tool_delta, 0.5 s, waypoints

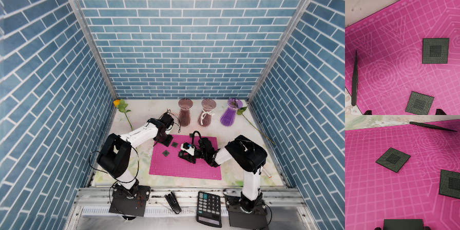R 58 872 392, -87 46 20, 23 1 97, 36. L -52 801 446, 12 97 20, 87 0 -49, 55. Camera 887, 0 77 64, 100 0 0

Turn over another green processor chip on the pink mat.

R527503472491505533464 L500500500500500500501
